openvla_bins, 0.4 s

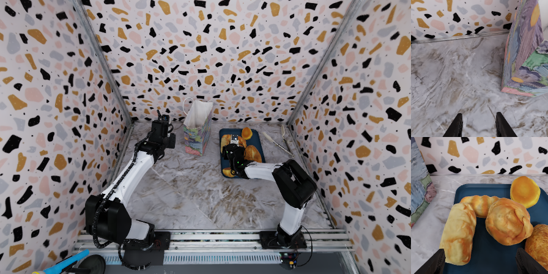R 153 58 981, 4 -42 90, 100 3 -3, 73. L -186 -1 843, -1 -20 98, 99 10 3, 34. Camera 896, 2 -64 -77

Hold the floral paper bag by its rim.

107 121 133 131 131 128 186 153 91 116 114 138 139 88
